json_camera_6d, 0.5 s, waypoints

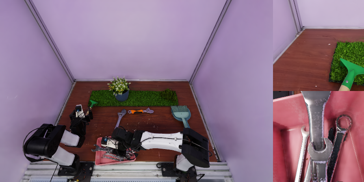R -129 343 744, -57 53 63, 9 -73 68, 35. L -388 138 901, -27 -63 72, 96 -13 25, 93. Camera 886, -1 -65 -76
{"right": {"position": [-0.129, 0.343, 0.744], "rotation": [-0.820, -0.442, -0.364, 0.088, -0.725, 0.683], "gripper": 0.035}, "left": {"position": [-0.388, 0.138, 0.901], "rotation": [0.070, -0.763, -0.643, 0.959, -0.127, 0.254], "gripper": 0.093}}

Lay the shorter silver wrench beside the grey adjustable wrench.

{"right": {"position": [-0.124, 0.347, 0.753], "rotation": [-0.867, -0.363, -0.340, 0.033, -0.724, 0.689], "gripper": 0.019}, "left": {"position": [-0.388, 0.138, 0.901], "rotation": [0.069, -0.762, -0.644, 0.959, -0.127, 0.254], "gripper": 0.093}}
